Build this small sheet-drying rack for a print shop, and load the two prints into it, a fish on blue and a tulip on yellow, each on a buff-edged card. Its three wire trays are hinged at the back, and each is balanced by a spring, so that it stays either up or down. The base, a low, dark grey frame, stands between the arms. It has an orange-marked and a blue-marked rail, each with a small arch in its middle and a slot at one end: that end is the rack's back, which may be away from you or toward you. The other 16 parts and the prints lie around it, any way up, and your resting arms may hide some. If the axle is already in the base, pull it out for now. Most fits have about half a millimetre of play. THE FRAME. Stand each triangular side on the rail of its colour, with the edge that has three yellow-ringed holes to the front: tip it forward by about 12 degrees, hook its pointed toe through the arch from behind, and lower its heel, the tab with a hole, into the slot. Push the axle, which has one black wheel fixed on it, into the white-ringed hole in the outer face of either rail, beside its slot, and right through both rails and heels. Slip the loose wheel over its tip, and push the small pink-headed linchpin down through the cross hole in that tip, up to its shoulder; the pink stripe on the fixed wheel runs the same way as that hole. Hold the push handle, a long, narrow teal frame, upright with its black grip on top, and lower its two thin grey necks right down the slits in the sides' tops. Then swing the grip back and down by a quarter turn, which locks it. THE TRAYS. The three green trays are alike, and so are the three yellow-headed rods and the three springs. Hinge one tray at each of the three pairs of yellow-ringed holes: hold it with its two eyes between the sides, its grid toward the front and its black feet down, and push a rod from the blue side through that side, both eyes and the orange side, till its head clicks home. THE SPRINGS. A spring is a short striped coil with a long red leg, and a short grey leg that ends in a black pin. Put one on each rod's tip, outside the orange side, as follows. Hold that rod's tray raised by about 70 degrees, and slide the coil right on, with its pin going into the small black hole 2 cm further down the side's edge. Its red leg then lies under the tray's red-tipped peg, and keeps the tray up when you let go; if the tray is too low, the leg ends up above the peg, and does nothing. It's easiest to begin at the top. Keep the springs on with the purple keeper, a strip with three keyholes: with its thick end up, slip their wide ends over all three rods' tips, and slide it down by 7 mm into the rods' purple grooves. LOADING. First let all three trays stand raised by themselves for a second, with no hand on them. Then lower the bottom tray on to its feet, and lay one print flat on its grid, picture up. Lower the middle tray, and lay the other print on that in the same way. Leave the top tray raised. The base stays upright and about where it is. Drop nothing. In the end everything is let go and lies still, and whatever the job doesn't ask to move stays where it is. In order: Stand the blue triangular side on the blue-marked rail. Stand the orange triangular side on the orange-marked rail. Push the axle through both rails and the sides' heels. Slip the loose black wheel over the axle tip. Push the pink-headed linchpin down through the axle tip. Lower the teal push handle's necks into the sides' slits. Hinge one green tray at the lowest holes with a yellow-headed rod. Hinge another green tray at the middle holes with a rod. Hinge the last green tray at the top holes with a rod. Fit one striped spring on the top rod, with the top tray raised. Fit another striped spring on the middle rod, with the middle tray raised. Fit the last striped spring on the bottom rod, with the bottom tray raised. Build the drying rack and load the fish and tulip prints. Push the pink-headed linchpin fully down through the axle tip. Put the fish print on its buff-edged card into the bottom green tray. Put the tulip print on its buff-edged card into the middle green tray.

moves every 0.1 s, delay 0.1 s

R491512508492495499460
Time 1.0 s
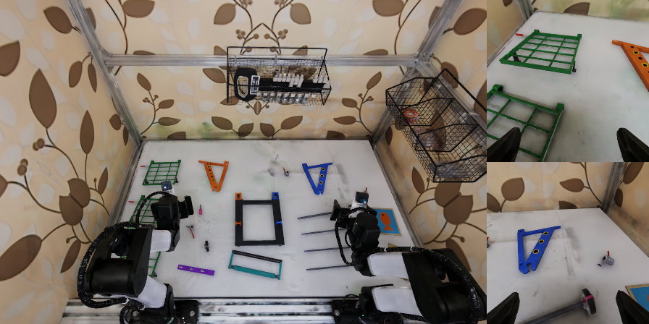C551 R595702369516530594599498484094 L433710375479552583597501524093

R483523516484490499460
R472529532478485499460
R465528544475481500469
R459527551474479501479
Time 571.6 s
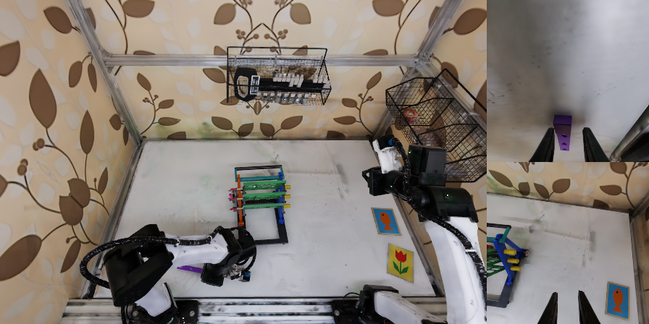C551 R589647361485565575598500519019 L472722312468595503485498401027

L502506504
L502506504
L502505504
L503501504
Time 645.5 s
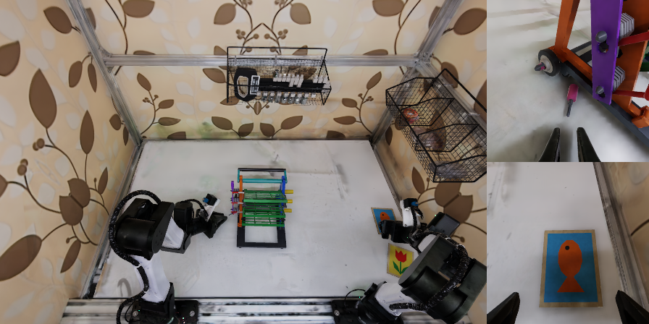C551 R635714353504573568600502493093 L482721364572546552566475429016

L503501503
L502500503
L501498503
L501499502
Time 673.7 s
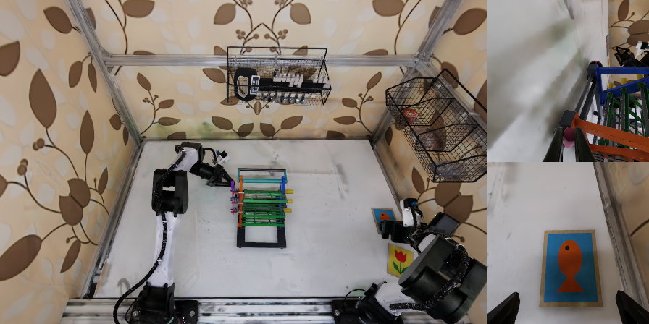C551 R635714353504573568600502493093 L489714396588545483540412474011

L499510497
L499507498
hold
hold
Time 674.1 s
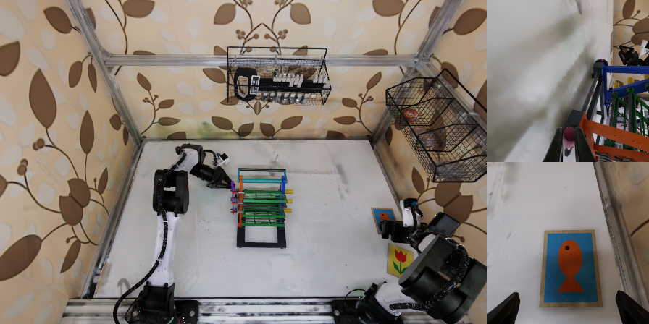C551 R635714353504573568600502493093 L489717396587546481541412476011

hold
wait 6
L500499500501499499490
L500500499
L500500498
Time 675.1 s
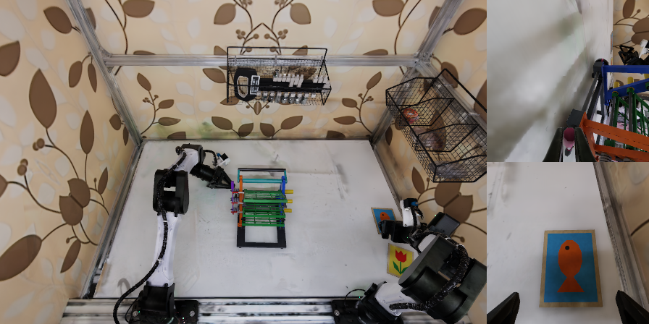C551 R635714353504573568600502493093 L489718395587546481541412476011

L500496498
L501492500
L501490500
L500487500503499499490
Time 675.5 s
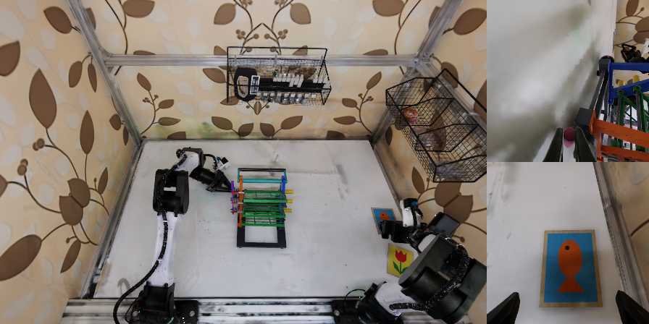C551 R635714353504573568600502493093 L489721393587545480541412478011

L501484501503499499490
L501482503504499499490
L501482504504499499490
L501483504504499499490
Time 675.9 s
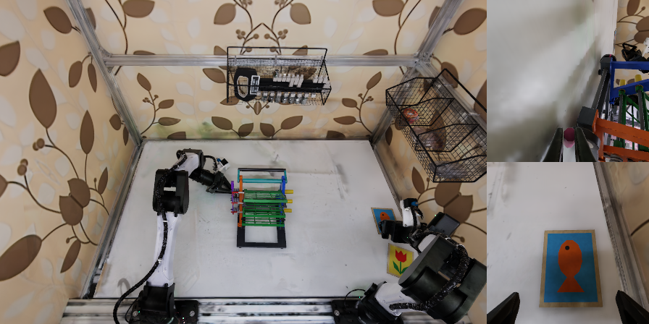C551 R635714353504573568600502493093 L489722393587545480541412478011

L501483503504499499490
L501485503503500499490
L501490503
L501495501
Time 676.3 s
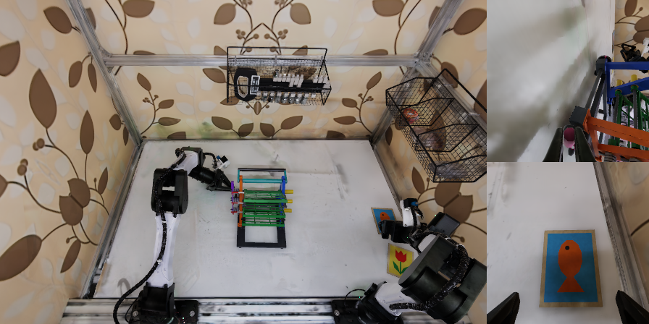C551 R635714353504573568600502493093 L489719394587546482541412475011

L501495501
L501496500
L501496500
L501497499
